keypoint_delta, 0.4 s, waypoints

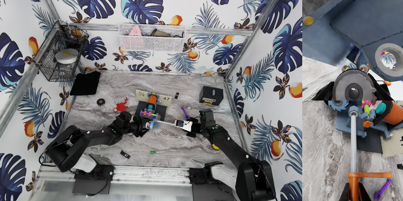R 190 831 390, -61 68 42, 21 -37 90, 14. L 1 832 398, 82 43 37, 14 -79 60, 57. Camera 936, 2 83 56, 100 -2 0

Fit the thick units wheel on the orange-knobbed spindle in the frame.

R491498502503496513497506488 L500500500498511492502489509
